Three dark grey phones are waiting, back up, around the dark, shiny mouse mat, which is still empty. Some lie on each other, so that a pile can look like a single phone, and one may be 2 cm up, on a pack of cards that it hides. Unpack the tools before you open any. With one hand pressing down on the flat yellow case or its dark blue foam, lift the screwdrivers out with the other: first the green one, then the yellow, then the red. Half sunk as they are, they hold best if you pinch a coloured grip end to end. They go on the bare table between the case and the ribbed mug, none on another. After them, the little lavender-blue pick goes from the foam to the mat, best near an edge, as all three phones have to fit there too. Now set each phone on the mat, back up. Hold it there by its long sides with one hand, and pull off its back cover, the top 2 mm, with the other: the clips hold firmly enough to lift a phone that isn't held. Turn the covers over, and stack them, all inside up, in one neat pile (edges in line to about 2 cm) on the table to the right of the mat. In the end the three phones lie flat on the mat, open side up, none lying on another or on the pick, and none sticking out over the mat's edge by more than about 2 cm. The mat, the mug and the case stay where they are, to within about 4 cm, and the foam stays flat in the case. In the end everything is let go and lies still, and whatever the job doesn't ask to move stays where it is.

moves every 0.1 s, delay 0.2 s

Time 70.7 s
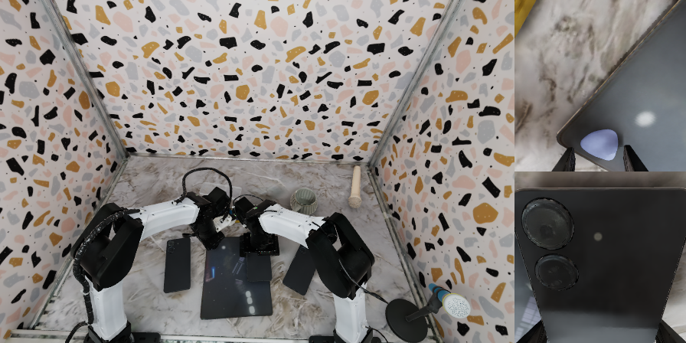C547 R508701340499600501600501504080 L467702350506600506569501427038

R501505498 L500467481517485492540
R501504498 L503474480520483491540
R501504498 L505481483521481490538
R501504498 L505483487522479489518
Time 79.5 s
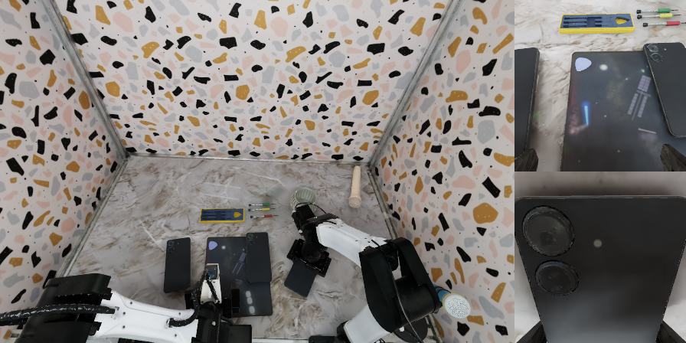C547 R547701331501600499586498449080 L476685312497553585600500504095

R463481507502491501490
R460487506501491501490
R458492507500491501490
R457493508500491501490
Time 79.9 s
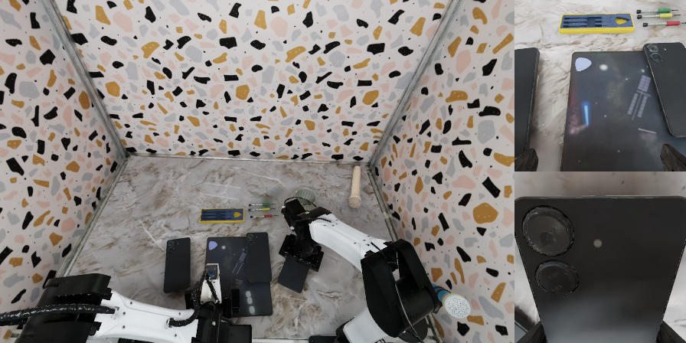C547 R538695332501600501591500458080 L476685312497553585600500504095

R454493508501491501490
R467492508502494502490
R467493508501494502490
R465493508501493501490
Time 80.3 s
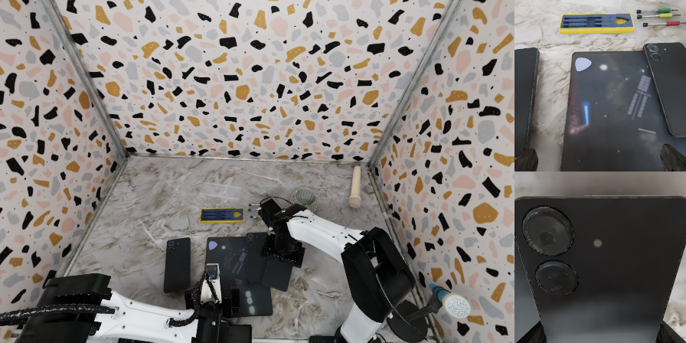C547 R525695333501600500595499469080 L476685312497553585600500504095

R455493510501491502490
R464493507502492502490
R466492506501493502490
R465493507500492501490
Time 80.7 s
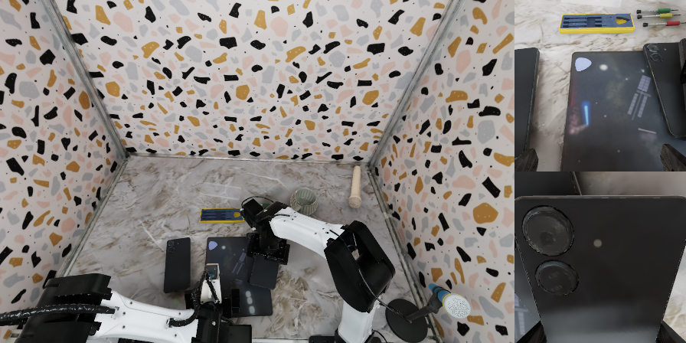C547 R513695334501600501598499478080 L476685312497553585600500504095

R456493509501490502490
R465494506501492502490
R467493504500491502490 L506502501
R465493505500490501490 L511504502
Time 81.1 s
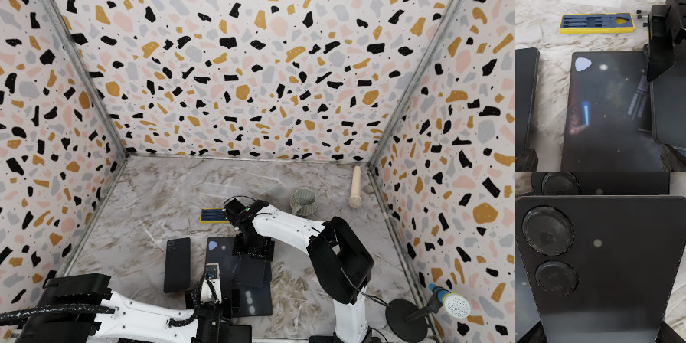C547 R502695335501600502599500487080 L476685312497553585600500504095

R458493507500489501490 L515505503
R466494504500490501490 L512503502
R475498502500492501490 L515505506
R484501502499494500490 L517507509
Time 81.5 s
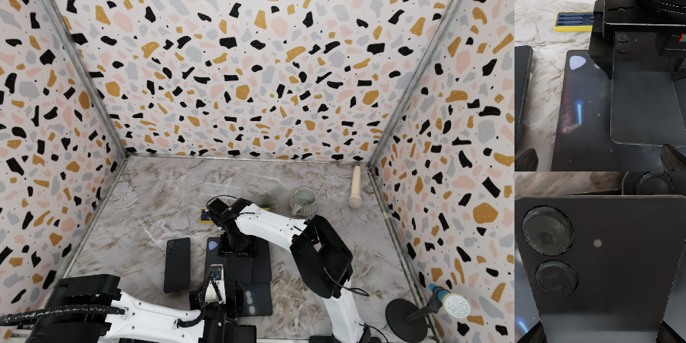C547 R491695337500600502600500496080 L479686312497553585600500504095

R484503504499494501490 L518509511
R485501504500495502490 L512506509
R489499503501496502490 L507505510
R491497504501498503490 L503504511
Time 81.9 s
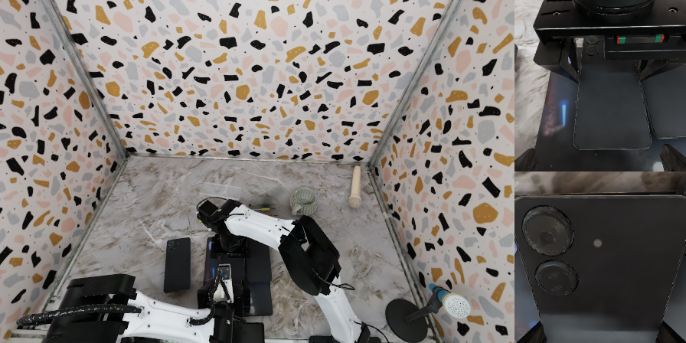C547 R486698337501600501600499501080 L484689314497553585600500503095

R492498505501498503490 L501506512
R492500506501498503490 L499508512
R493500505501498503490 L497508510500499502500
R494500505 L497509509
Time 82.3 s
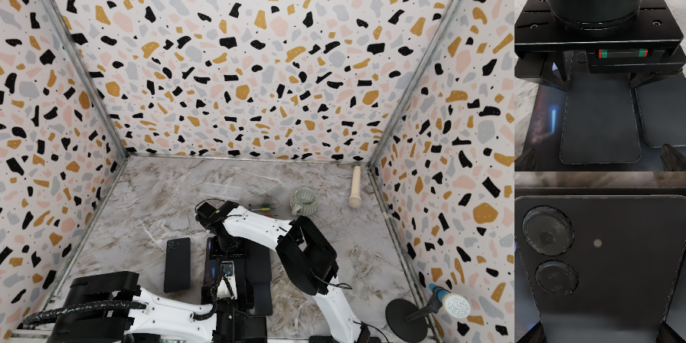C547 R486699336502600501600498502080 L486690316498553585600498504095

R494499504 L497508509
R495499503 L497507509
R496499503 L496505507
R496499503 L495505505
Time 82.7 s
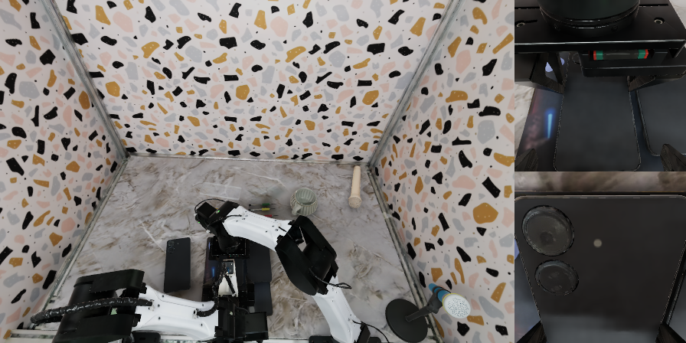C547 R485699337501600501600499503080 L486691318497553585600498504095

R496499503 L495504503
R497499502 L495504503
R497498502 L495504503
R497497502 L495504503
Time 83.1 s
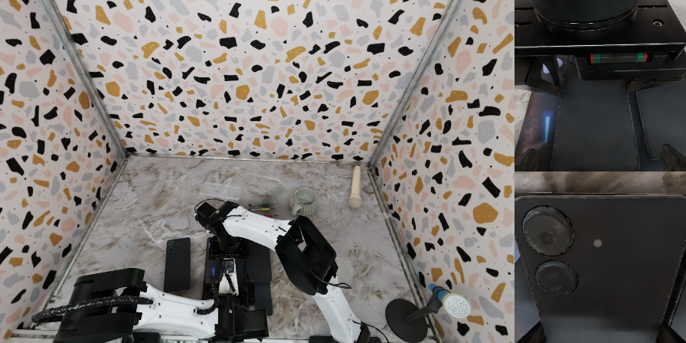C547 R485699337501600501600499504080 L486692319498553585600498504095

R497497502 L495503503
R497497502 L497502502
R498498502
hold
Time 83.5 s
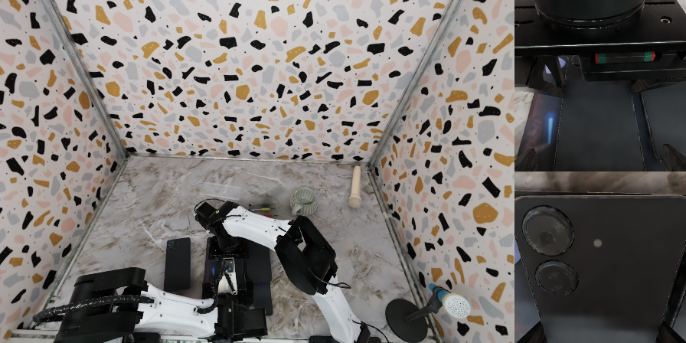C547 R484699337500600501600500505080 L485693320497553585600500504095

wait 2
R500502500
R500504500
R500507500 L500503500
R501510500 L500506500
R502512499499501499490 L499509500
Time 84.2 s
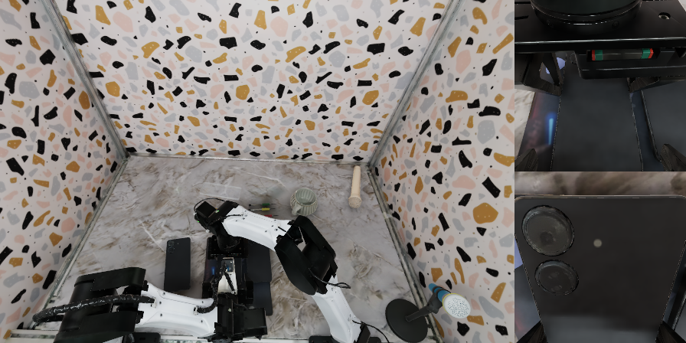C547 R484699337499600501600501505080 L485693320497553585600500504095

R504514497 L500509500
R506517495498500497490 L501508500
R508517494497500496490 L502507500
R508515495497501496490 L502506500
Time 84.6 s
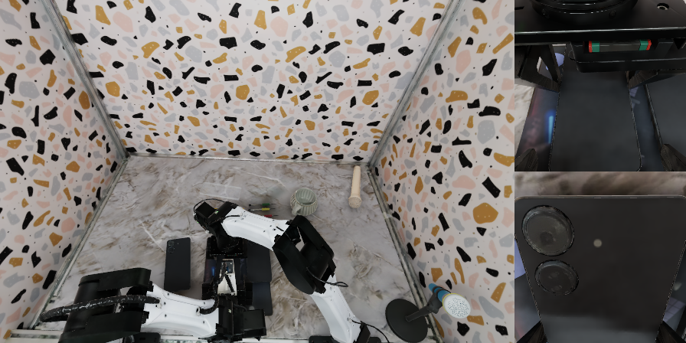C547 R483701338499600502600501505080 L484695320496553585600501504095

R508515495497501496490 L501506500
R508517494497500496490 L501507500
R508516494497500496490 L501505500
R508516494497500496490 L502506500
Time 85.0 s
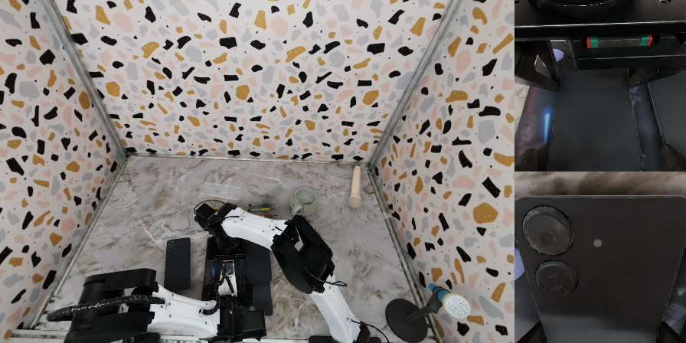C547 R483702338499600501600501505080 L484698320496553585600501504095

R508516494497501496490 L502507500
R508516494497500496490 L501505500
R508516494497501496490 L501503500
R508516494497500496490
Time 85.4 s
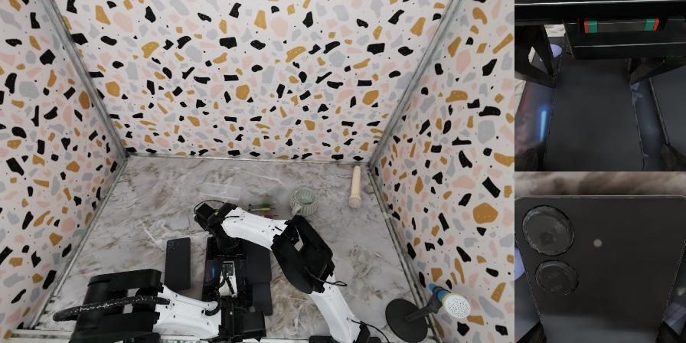C547 R483702338499600501600501505080 L484700320496553585600501504095

R508516494497500496490
R508516494497500496490
R508516494497500496490
R508516494497501496490
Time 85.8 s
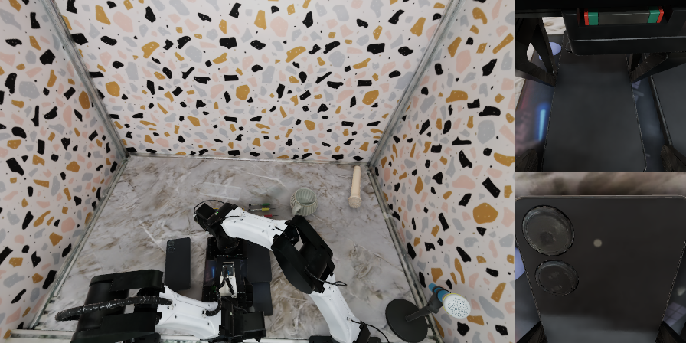C547 R483702338499600501600501505080 L485700320496553585600500504095

R508516494497500496490
R508516494497500496490
R508516494497500496490
R508516494497501496490
R508516494497500496490
R508516494497500496490
R508516494497500496490
R508516494497500496490 L499500502
R508516494497500496490 L496500504500499501500
R508516494497501496490 L496500503
R508516494497500496490 L496501502
R508516494497500496490 L497500501
R508516494497500496490 L497501500
R508516494497500496490 L497500500
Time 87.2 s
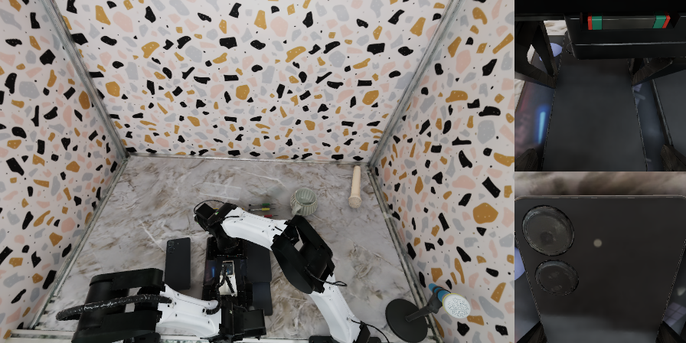C547 R483702338499600501600501505080 L484700321496553585600500505095

R508516494497500496490 L497500500
R508516494497500496490 L497500500
R508516494497500496490 L497501500
R508516494497500496490 L497500500
R508516494497500496490 L498500500
R508516494497500496490 L498500500
R508516494497500496490
R508516494497501496490
R508516494497501496490
R508516494497500496490
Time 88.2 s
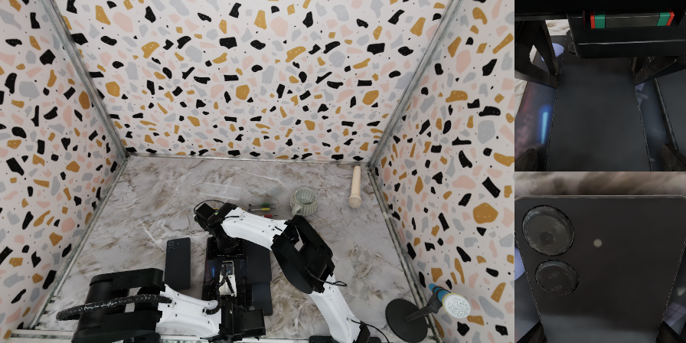C547 R483702338499600501600501505080 L484700321495553585600501505095

R508516494497500496490
R508516494497501496490
R508516494497500496490
R508516494497500496490
R508516494497500496490 L500500501500500499475
R508516494497500496490 L500500501500500499475
R508516494497500496490 L501500500500500499486
R508516494497500496490 L502499500500500499493
R508516494497500496490 L501499500500500499493
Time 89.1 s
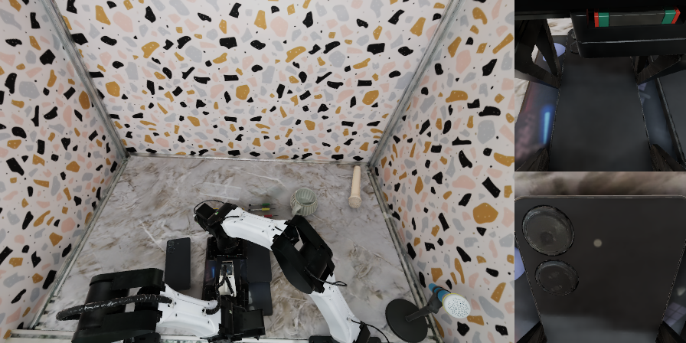C547 R483702338499600501600501505080 L483701321495553584600502505078

R508516494497500496490 L501499500500500499493
R508516494497500496490 L502499500500500497490
R508516494497500496490 L502499500500500496490
R508516494497500496490 L502498500500499493490
R508516494497500496490 L502497500500499490490
R508516494497500496490 L502496500500498488490
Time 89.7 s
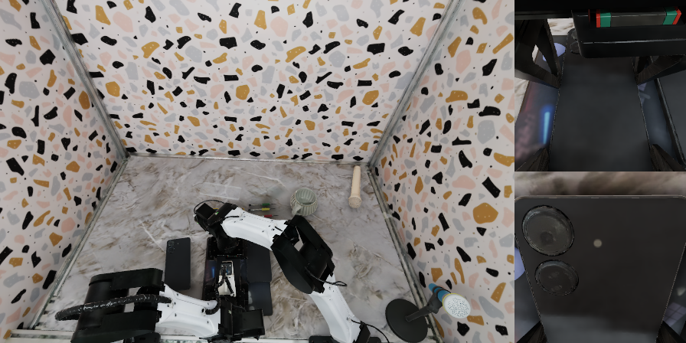C547 R483702338499600501600501505080 L483700321495553585600501505078

R508516494497500496490 L503495500500498487490
R508516494497500496490 L503493500500498487490
R508516494497500496490 L503492500499498486490
R508516494497500496490 L503490500499498486490
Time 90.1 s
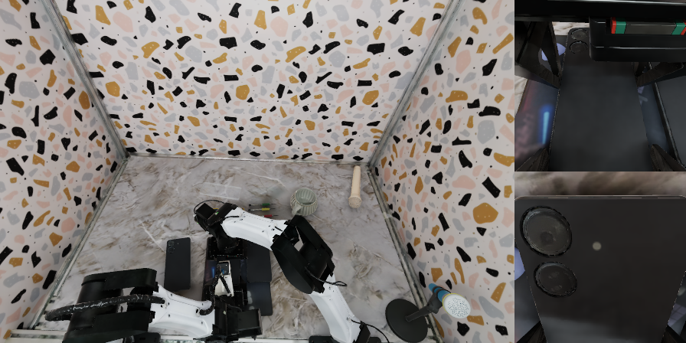C547 R483702338499600501600501505080 L483700321499553585600493505078

R508516494497500496490 L503488500499498486490
R508516494497500496490 L503489500499498487490
R508516494497500496490 L503489500499498489490
R508516494497500496490 L503491499500499492490
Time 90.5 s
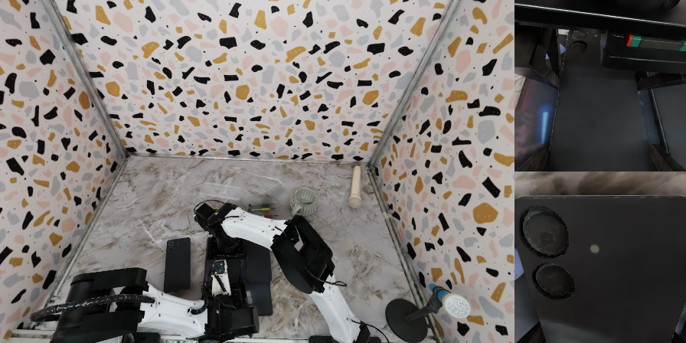C547 R483702338499600501600501505080 L483698321504553585599484506078

R508516494497500496490 L503493499500499494490
R508516494497500496490 L503494499500500496490
R508516494497500496490 L503494499500500496490
R508516494497500496490 L503494499500500496490
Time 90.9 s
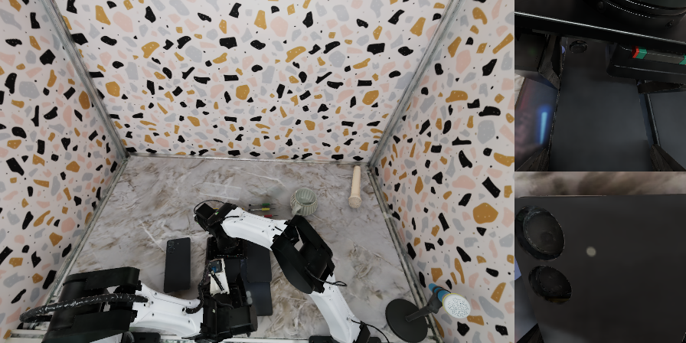C547 R483702338499600501600501505080 L483697321506553584598479507078

R508516494497500496490 L503495499500500497490
R508516494497500496490 L503496499
R508516494497500496490 L503496499
R508516494497500496490 L502497500
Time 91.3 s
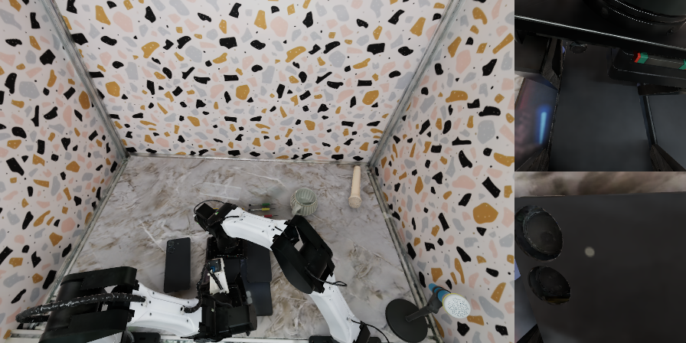C547 R483702338499600501600501505080 L483697321506554584597477508078

R508516494497500496490 L502497500
R508516494497500496490 L502497500
R508516494497500496490 L502497500
R508516494497500496490 L502497500
R508516494497500496490 L502497500
R508516494497500496490 L502497500
R508516494497500496490 L502498500
R508516494497500496490 L502498500
R508516494497500496490 L502498500
R508516494497500496490 L502498500
R504509497499500498490 L502498500
R500503500500500500490 L502498500
R500503500500500500514 L502498500
R500503501500500500509 L502498500
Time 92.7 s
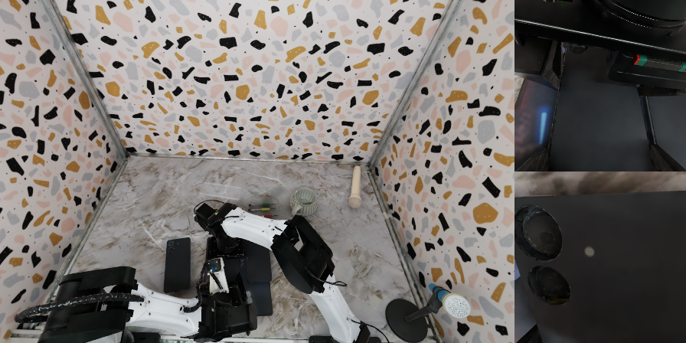C547 R483702338499600501600501505080 L483697321506554584597476508078

R500503500500500500507
R501502500 L497505502
R501502500 L494507502
R501502500 L495507501
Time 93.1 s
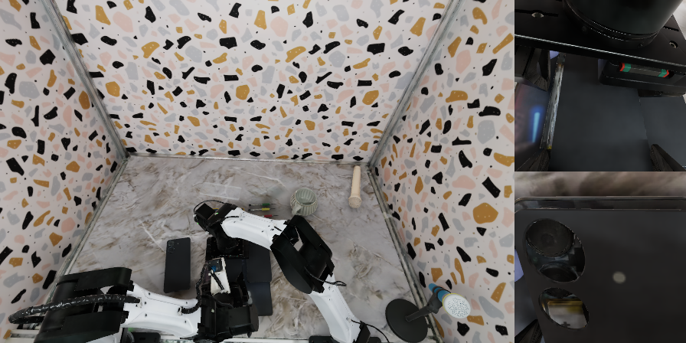C547 R483703338499600501600501505089 L485694320508553584596474507078

R500502499 L495507501
R500491499 L495507501
R501480499 L495507501
R504466499500501502500 L496506501
R506452500501501504500 L497504501
R507444499501501506500 L498502501
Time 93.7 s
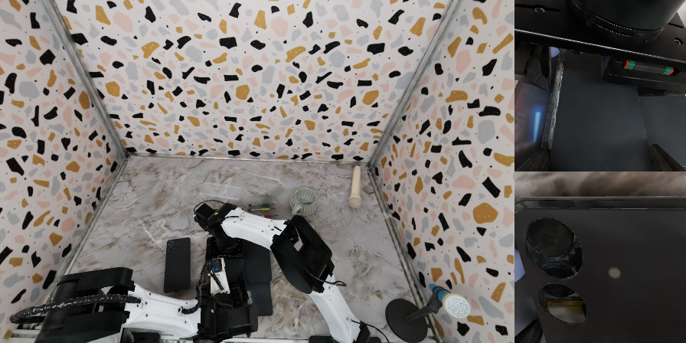C547 R483703338499600501600501505089 L484695320508553584596474507078

R514435501503502512500 L501494500500499495490
R519431501504504517500 L503487499500499489490
R522437499504504518500 L505483498500499485490
R524441498504504521517 L509473498500499478490
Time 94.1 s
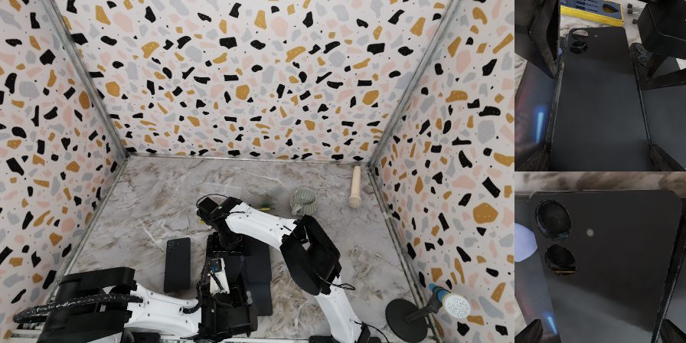C547 R485693337495600500600505503089 L484696321508553584597475507078

R523445498504504524516 L513468497500499473490
R520449497504504527509 L515465497499499470490
R514451499505504529500 L516465496499499468490
R507454499506503531500 L517465495499500468490
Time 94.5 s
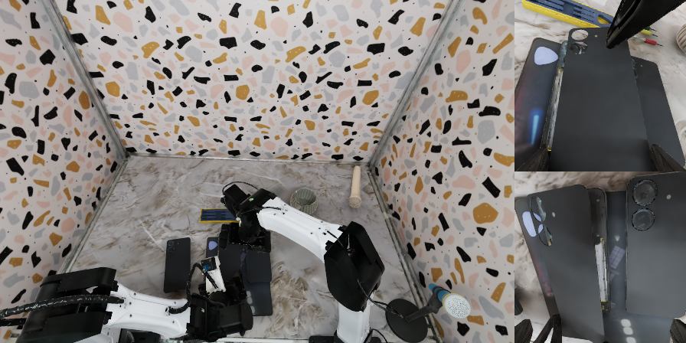C547 R496679336478598503598522496105 L484690321515550585592461507078

R504458499506503531500 L518466494498500467490
R503458499506503532500 L519465494498501467490
R502456500507503532500 L520463493498501466490
R502454501508503533500 L520463493498502466490
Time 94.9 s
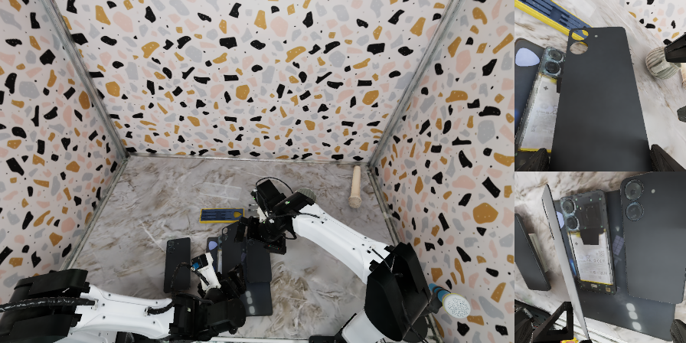C547 R502672335458591506590542491105 L486682321524545586580441509078

R502453501508504533500 L520462492498502465490
R503452500508504533500 L520461492498502465490
R503451500508503533500 L520459492498503465490
R503450499508503533500 L520457492499503464490
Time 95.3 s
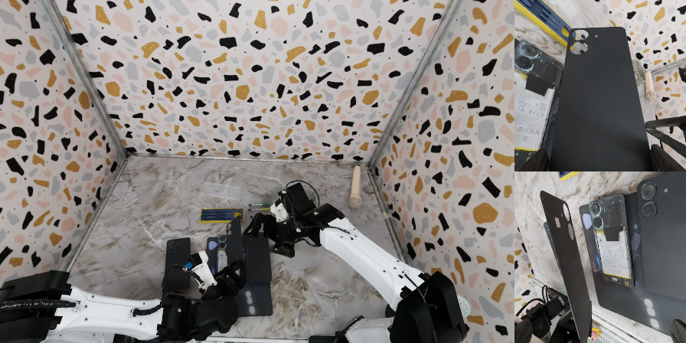C547 R507665334435575513573567485105 L489673321534536587559420510078

R504450499509503533500 L519456492499503464490
R505450498509503533500 L519455491499503464490
R505449498510503533500 L518454492499502463490
R496452498510501529500 L516452492500502463490
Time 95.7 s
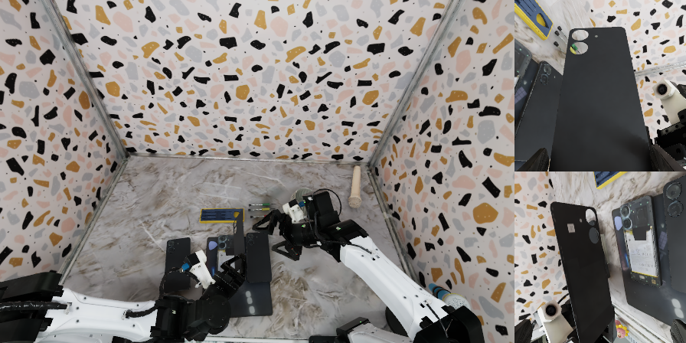C547 R511659334419554521551584482105 L493665320542526587537408509078

R488457498510500526500 L514452493500502462490
R479463499510499520500 L514453493500502464490
R476469499510499515500 L513457493500503466490
R477470499510499511500 L512463492499503471490
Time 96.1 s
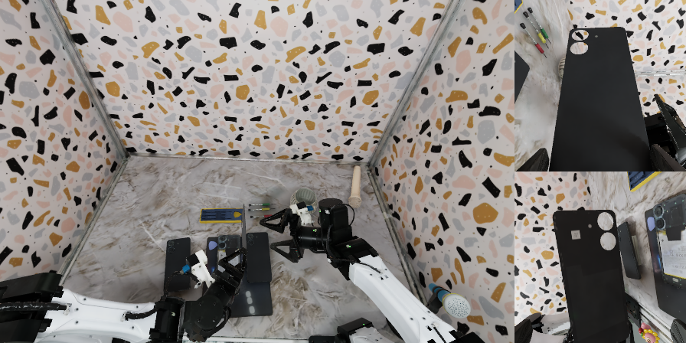C547 R512654334410534527529593480105 L496656319546513588510401509078

R482474503510501508500 L510471493499504478490
R487479504508503506500 L509476493499504483490
R489482504508503505500 L508481493500504487490
R490483503507503504500 L509483493500505489490
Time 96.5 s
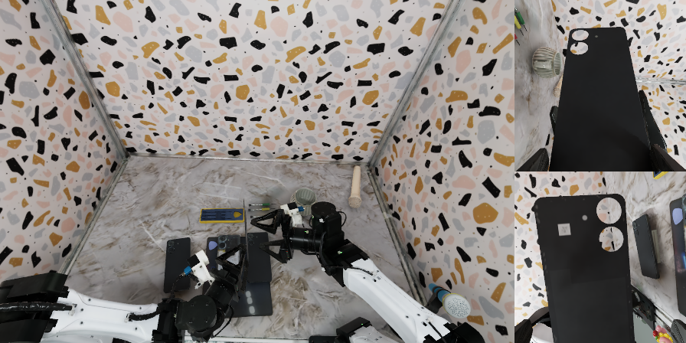C547 R505651332407526525523596483105 L497650319546504589492401508078

R492483503507502504500 L509484493500505490490
R492483503507502504500 L508485493499505491490
R492482503508502504500 L507487494499505493490
R492482502508501504500 L506489495500504494490
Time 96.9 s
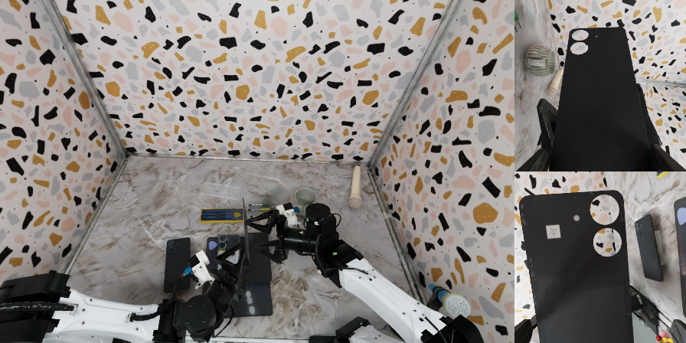C547 R502652332407526525522596482105 L497649319546502589488401508078

R494482502508501504500 L506489496500504495490
R496482501507501504500 L507490496500504496490
R497484501506501504500 L507492496500504498490
R497485500506501503500 L507493496501504499490
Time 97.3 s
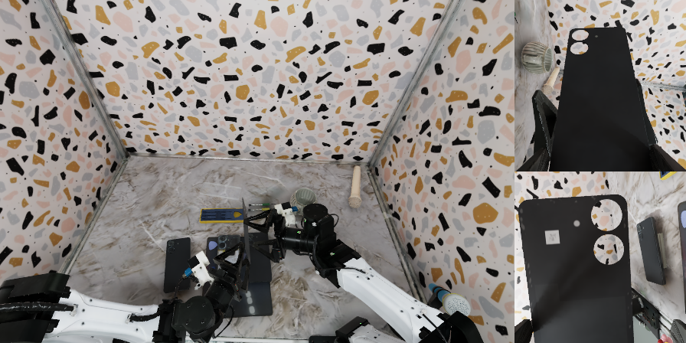C547 R501651333407525527522596484105 L497648318546500589483402509078

R497486499505500503500 L506495496501504500490
R498489499504500502500 L506498496501504501490
R499490499503500502500 L506499496501504501490
R499492499503500501500 L506501496501504502490
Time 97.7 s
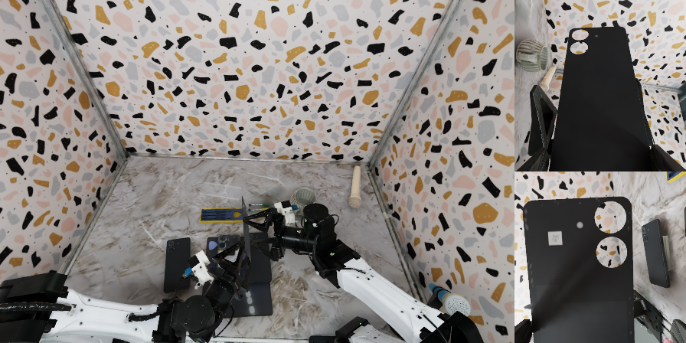C547 R500650333407523528520597486105 L497646319545499589480402509078

R499493499 L505502496501504502490
R499495499 L505503496500504503490
R499496499 L505504497500504503490
R499496499 L505505497500503503490
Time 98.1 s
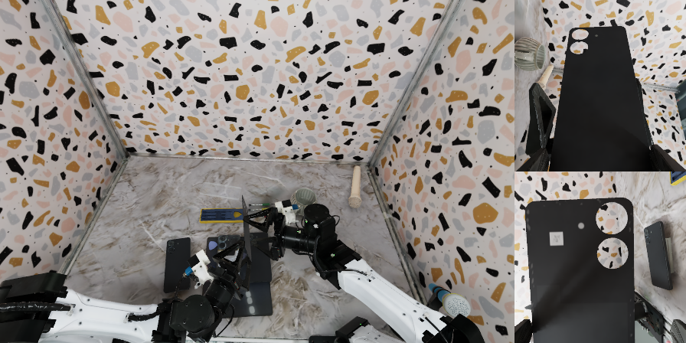C547 R500649333407522529519597487105 L498645318546498589479403509078

R499497500 L504505498500502502490
R502497502 L489505509499492501490
R502498503 L483506514499488501490
R502498503 L483506514499488501490
